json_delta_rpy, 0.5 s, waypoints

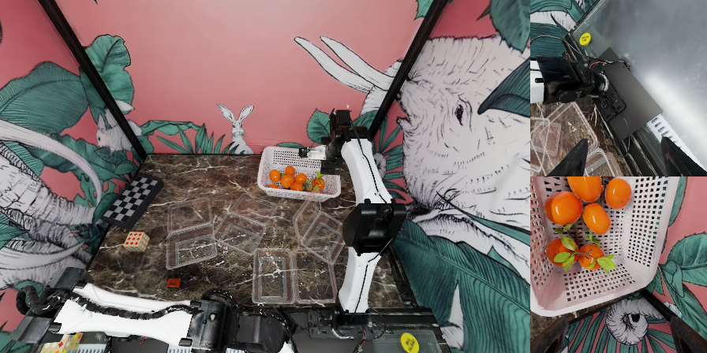R 502 -305 228, 47 -5 -88, 88 -7 48, 94. L -47 -132 170, -11 -71 -70, -77 51 -39, 70. Camera -52 -59 798, 64 -1 -77, 0 -100 1

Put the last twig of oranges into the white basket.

{"right": {"position": {"x": -93.6, "y": 31.3, "z": 78.4}, "rotation": {"roll": -0.2, "pitch": -1.3, "yaw": 0.4}, "grip": 1.00}, "left": {"position": {"x": -0.3, "y": 0.0, "z": -0.2}, "rotation": {"roll": 0.1, "pitch": 0.0, "yaw": 0.0}}}
